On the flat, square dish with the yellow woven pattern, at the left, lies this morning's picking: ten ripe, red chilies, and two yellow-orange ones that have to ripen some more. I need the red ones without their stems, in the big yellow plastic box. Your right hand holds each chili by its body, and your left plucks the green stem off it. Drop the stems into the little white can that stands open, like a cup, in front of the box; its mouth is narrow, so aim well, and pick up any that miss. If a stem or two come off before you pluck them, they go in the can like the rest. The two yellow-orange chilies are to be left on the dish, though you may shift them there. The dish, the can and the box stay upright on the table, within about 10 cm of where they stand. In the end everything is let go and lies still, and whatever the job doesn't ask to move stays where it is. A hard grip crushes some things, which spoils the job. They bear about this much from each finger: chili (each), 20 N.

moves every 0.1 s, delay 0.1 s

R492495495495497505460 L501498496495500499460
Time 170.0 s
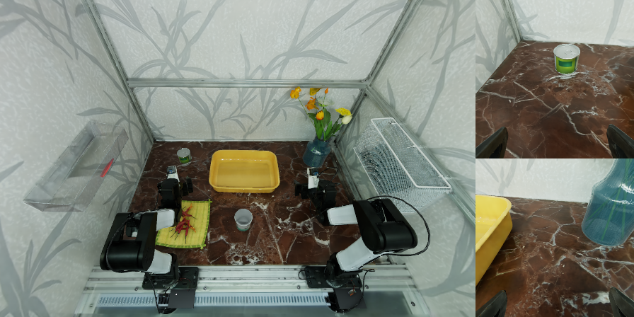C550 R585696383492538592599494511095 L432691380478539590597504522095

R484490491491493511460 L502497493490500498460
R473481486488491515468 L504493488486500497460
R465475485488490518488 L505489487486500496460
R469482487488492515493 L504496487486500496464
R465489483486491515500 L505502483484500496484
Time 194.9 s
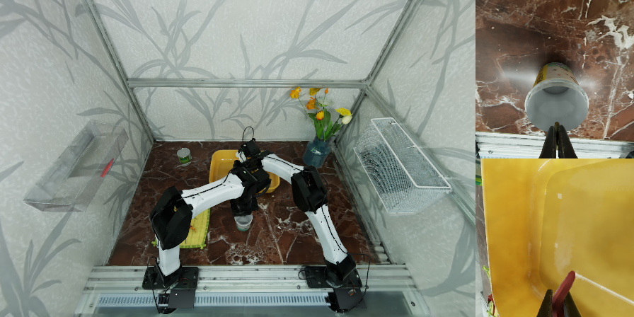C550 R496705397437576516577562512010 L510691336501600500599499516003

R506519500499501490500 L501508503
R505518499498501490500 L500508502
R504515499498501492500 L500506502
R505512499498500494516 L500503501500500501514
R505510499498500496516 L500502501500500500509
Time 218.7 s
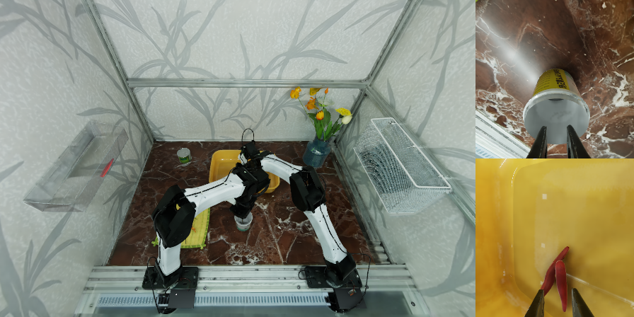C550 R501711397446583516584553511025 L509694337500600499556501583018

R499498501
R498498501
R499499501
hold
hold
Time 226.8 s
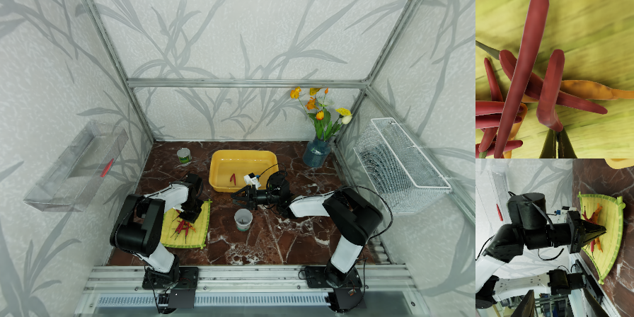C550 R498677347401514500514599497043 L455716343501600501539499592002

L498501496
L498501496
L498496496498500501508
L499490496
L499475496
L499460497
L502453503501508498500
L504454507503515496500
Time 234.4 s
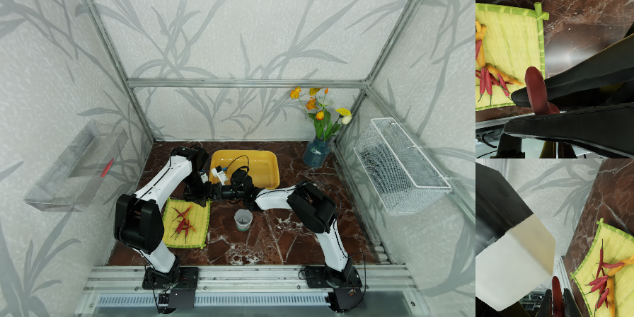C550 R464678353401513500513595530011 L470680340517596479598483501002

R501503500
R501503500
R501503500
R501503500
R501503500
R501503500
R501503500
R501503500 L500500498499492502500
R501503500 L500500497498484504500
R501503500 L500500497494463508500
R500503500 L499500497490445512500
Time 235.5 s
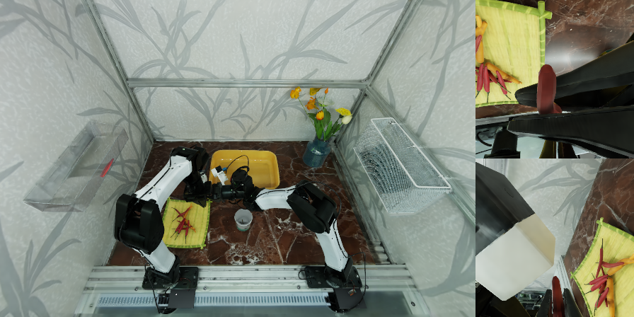C550 R464678353401513500513595530011 L471680340518596479598484510002

L499500497488431515500
L498499497487424517500
L497500490490443513500
L497501484494463509500
L496499479498484506500
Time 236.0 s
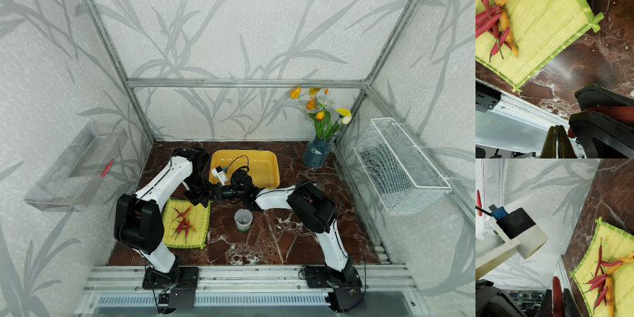C550 R464679353401514500514595529011 L472681339519596479569502573002

R500498500 L495496479500496503500
R500495503 L496495478499502502500
R500495504502503502500 L495490476499510500500
R500495505502503502500 L494484474499518499500
R500495505502503502500 L494486476498516500500
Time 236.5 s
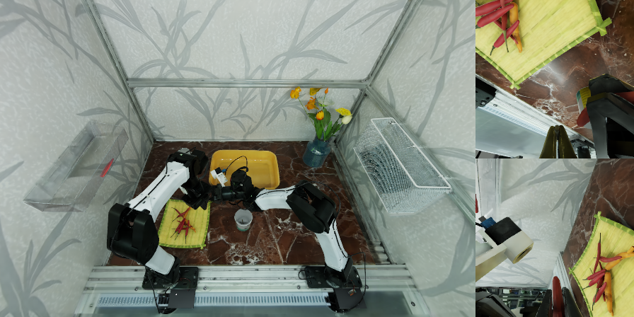C550 R464680352401515497514595528011 L471679337520597485564499577002

R500495504501503502500 L495489477496512501500
R501496504 L496492480495507501500
R501497503 L496493482495505501500
R500497502 L496493483495504502500
R500497501 L496493483495503502500
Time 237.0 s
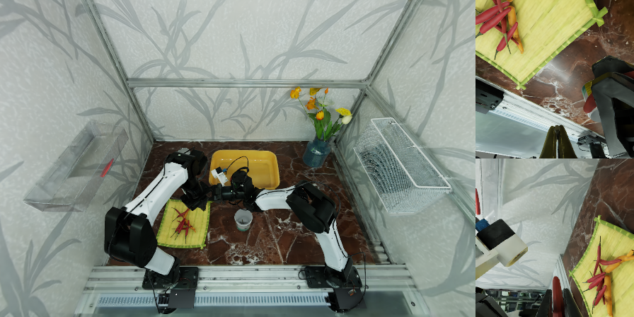C550 R464680352401514499513595529011 L471678335519597484572497570002

R500498500 L497494485496502502500
L497495488497501501500
L498497492
L499499496
hold
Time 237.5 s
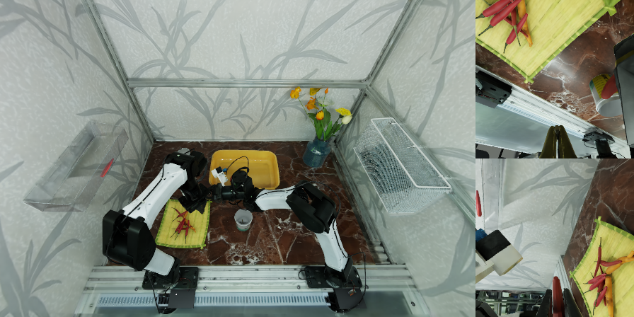C550 R464680353401514500513595529011 L470676331518597481573500568002

hold
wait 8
R505499512500501494500
R510499524500503488500
R517497537500504485500 L508501503501499501500
R522490546501505486500 L515502504502497503500
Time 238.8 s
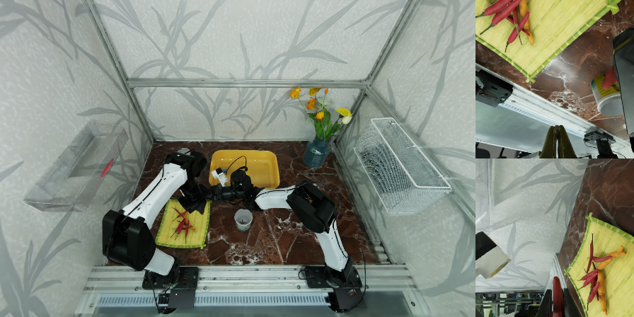C550 R465683354402521500520594526011 L470676331517596480573501568002

R526490547501505486500 L520502506503495504500
R528497541500503485500 L526505508503493504500
R529503535499502485500 L531508510504492505500
R530505532498501485500 L534509511504491505500
R532510531498501485500 L535512511504490505500
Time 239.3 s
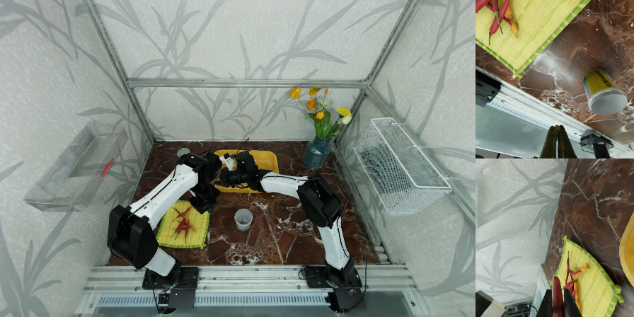C550 R474680372407536509537589525011 L480677331514598484573501568002

R533514532497501485500 L534513512505489505500
R533520530497501484500 L533515511505489505500
R533530528496502483500 L534517511505490505500
R534539526495502482500 L533518511505490505500
R535541525494503482500 L532519511505490504500
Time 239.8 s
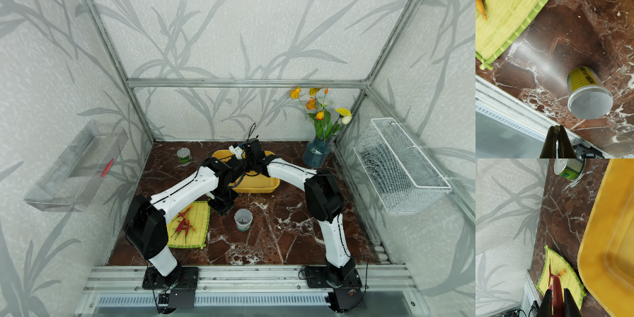C550 R486680385414549513551583524011 L494682333509599488568502573002

R534544524495503483500 L530520510506490504500
R533546522495503483500 L528520509506490504500
R530547520496503483500 L527520509506491504500
R525547516496503484500 L522517509505491504500
R520544511497503485500 L516514508505491504500
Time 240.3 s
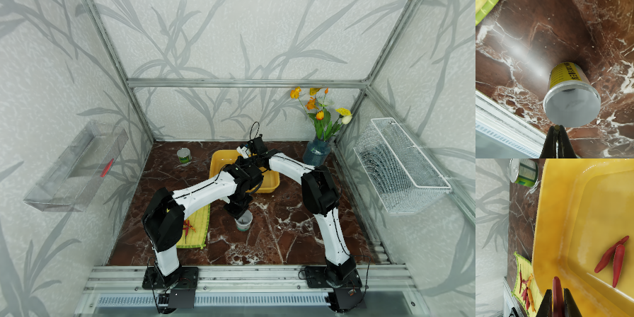C550 R496693394425564514566573518011 L506689334504600494563502578002

R516539508497503487500 L510511507505492504500
R514533507498502489500 L507509506504493504500
R512527508498502491500 L505508505503495503500
R510523506498502491500 L503507505502496503500
R508521505498502491500 L501505504501497502500
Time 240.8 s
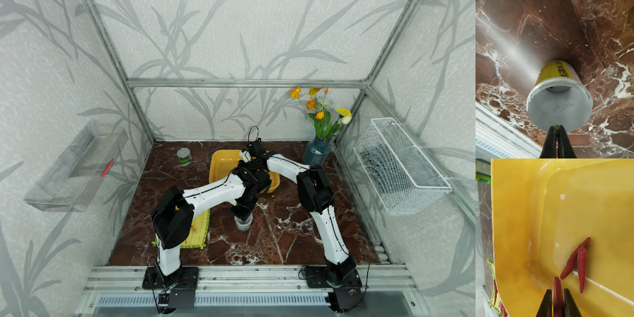C550 R500703396434574515575564515011 L511692335502600498558501581002

R507521504498502491500 L500504504501498502500
R507521503497502491500 L499504503
R506522501497502491500 L499504503
R504522499497502491500 L499504503
R503520498497501492500 L500503502
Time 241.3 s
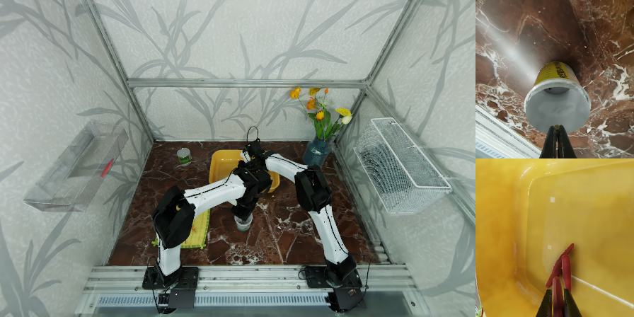C550 R502707398441578518580558512011 L511692336501600499557500582002

R503516499497501494515 L500502501500499501517
R503513500497500496515 L500501501500499500517
R504512500497500497510 L500500500500500500510
R503511500497500497500
R503512499497500497500
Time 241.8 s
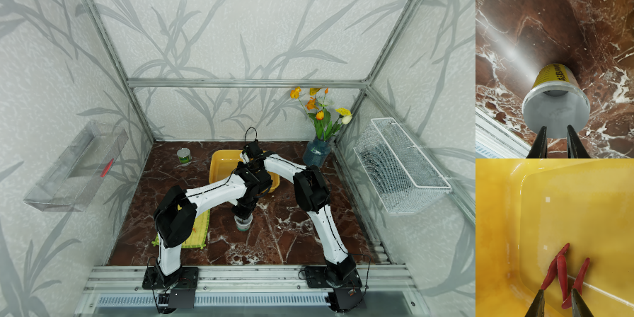C550 R502708397444581518583555512025 L511693336500600499556501583018

R503511499497500498500
R503508498
R502503500
R501499501
R500497502
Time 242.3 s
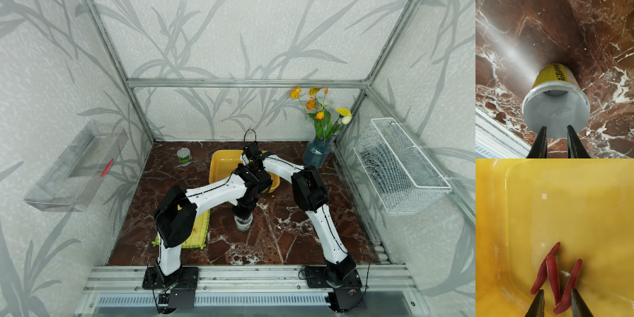C550 R503712397446583516584553510025 L511693336500600499556501583018

R500498502
hold
hold
hold
hold
R501487497498499507519 L487500503
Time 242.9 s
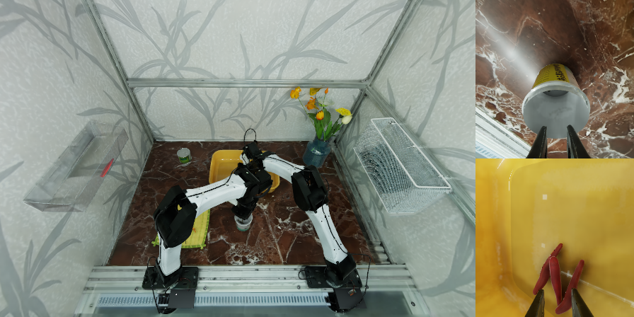C550 R503711397445582516584553511025 L511693336500600499556501583018

R502473495496498514519 L474499505500499500500
R502461487496498518510 L461499507
R503448482497499519500 L453495509501498499500
R498434479499499520500 L454493509
R493430476501499522500 L456495508
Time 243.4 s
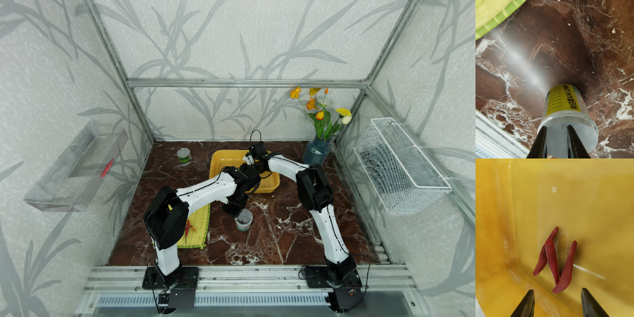C550 R506707393436576509577564506043 L500694339499600498553502585018

R491437469500498521500 L457497508501502499500
R493448463498498520500 L457499508
R494462474499499515500 L470499504
R492465471499499516500 L470499503
R490465467500498517500 L467499504501503499500
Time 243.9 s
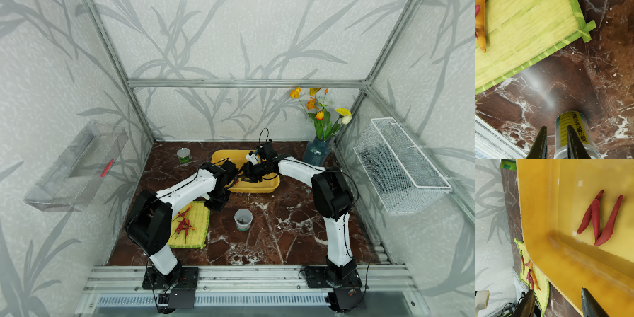C550 R505692383422562507563578505043 L484693343499600499552501586018

R490463457499498518500 L459500505
R489463469501498515500 L468499504
R488462469502498517500 L470500503501502499500
R489466467502499518500 L468502504
R491470455499498519500 L460503504
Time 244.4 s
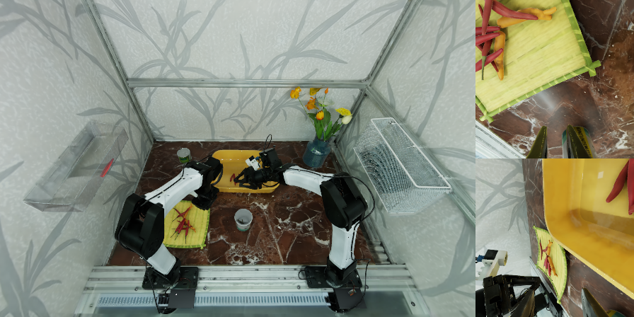C550 R503686371414551505551586502043 L471693345500600499551501586018

R491471467501498515500 L470502503
R489468471502498517500 L471502503501503499500
R490469470502499518500 L468504504501503499500
R492474461500499519500 L460505505
R491474463500498520500 L457507506
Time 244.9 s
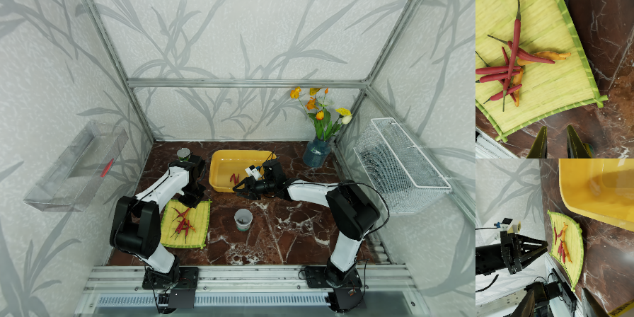C550 R501684357407538502538593498043 L457695348499600498549502587018

R491471472501499522500 L459508506501503499500
R492469478502499523500 L461509506501504499500
R495471485503499518500 L464512506501504499500
R496476490503499513500 L470515505500504499500
R498483494503499508500 L476515503500504499500
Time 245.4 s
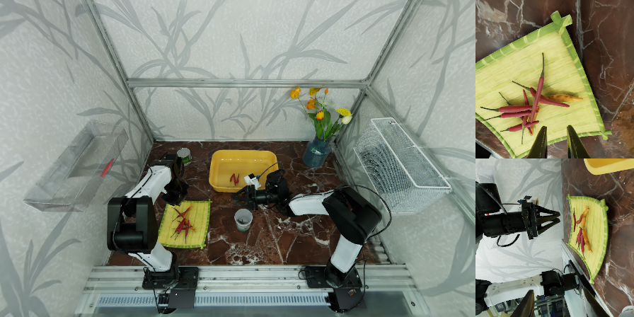C550 R498680348402519500519598496043 L440697352500600500547500588018

R500491494501499505500 L481513502500503499500
R500496493500499503500 L485510501
R501498493 L488509501
R501499494 L490509501
R500498496 L491509500
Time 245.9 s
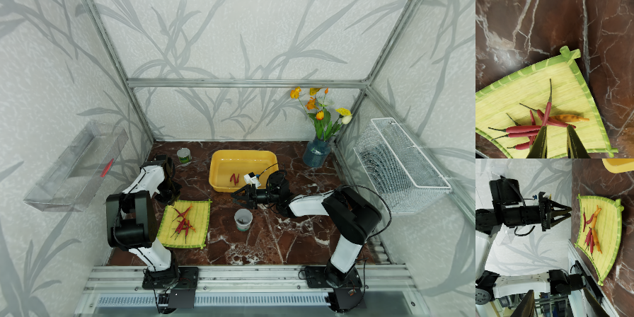C550 R498677347401514500514599497043 L432700353500600499549501587018

R500497498 L492509500
R500497499 L492508500
L492509500
L494508499
L497506498
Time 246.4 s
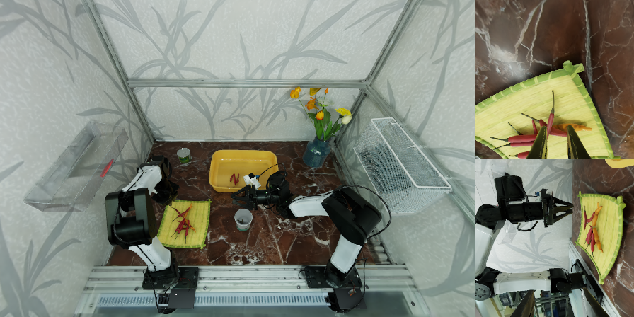C550 R498677347401514500514599497043 L429702354500600500549500587018

L499504498
L500504498
L500504497
L500504497
L500504497
L500502499
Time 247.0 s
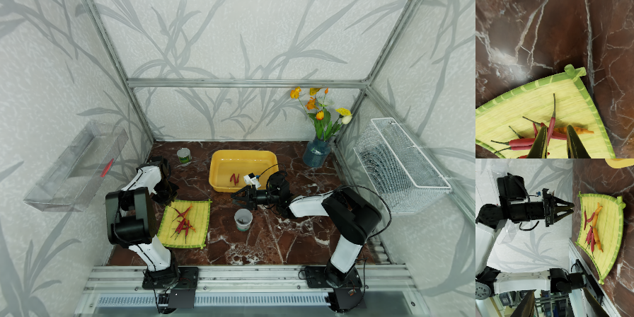C550 R498677347401514500514599497043 L428703354500600499550501587018

hold
hold
hold
hold
hold
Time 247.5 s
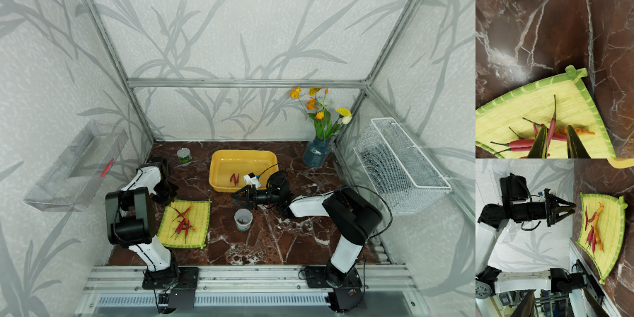C550 R498677347401513500513599498043 L428703354500600500550500587018

hold
L500507499
L501515498
L501520499
L500520501500501501500
L499517504
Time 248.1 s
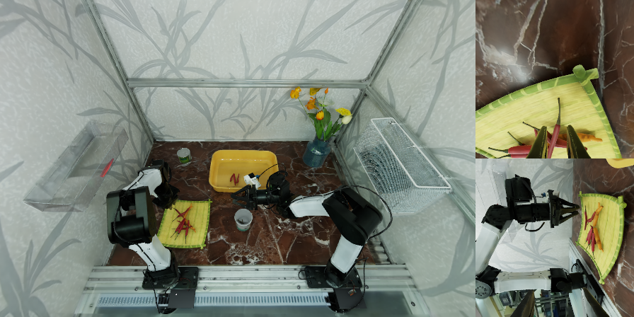C550 R498677347401514500514599497043 L429707352501600498550501587018

L499513505
L499510505
L499509504
L500509503501502501500
L500510502
